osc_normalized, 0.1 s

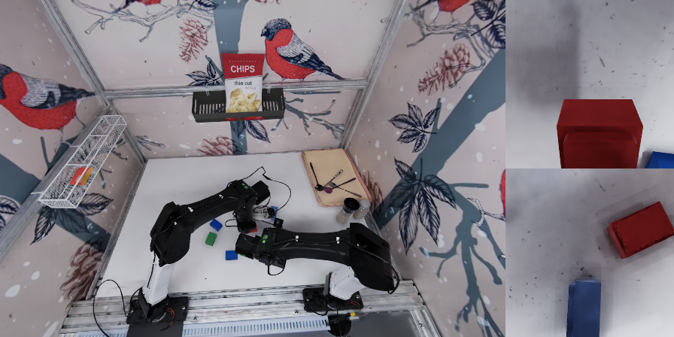R 147 -106 75, 33 -16 -93, -38 -92 2, 59. L 253 -7 79, -1 2 -100, -98 -18 1, 31. Camera -125 -28 871, 66 -2 -75, -5 -100 -2

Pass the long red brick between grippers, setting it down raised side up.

[-0.001, 0.002, -0.048, 0.000, 0.000, 0.000, -0.33, 0.001, 0.003, -0.045, 0.003, 0.002, 0.000, 0.55]
